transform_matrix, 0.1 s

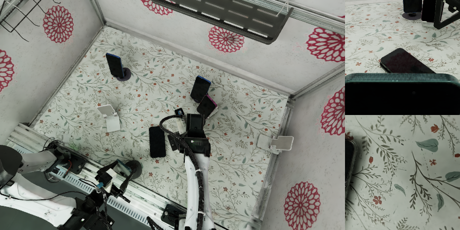R 315 -150 114, 26 26 -93, 71 -70 0, 92. L 87 6 138, 93 -19 -31, -21 -98 -2, 71. Camera 161 -170 853, 27 13 -95, 43 -90 0
right matrix: 0.655 0.711 0.256 0.315 0.661 -0.703 0.262 -0.150 0.367 -0.002 -0.930 0.114; gripper: 0.092
left matrix: 0.300 -0.205 0.932 0.087 -0.078 -0.979 -0.190 0.006 0.951 -0.016 -0.309 0.138; gripper: 0.071

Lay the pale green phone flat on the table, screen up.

right matrix: 0.657 0.710 0.253 0.316 0.661 -0.704 0.259 -0.150 0.362 -0.003 -0.932 0.114; gripper: 0.093
left matrix: 0.300 -0.205 0.932 0.087 -0.080 -0.979 -0.190 0.006 0.951 -0.018 -0.309 0.138; gripper: 0.056
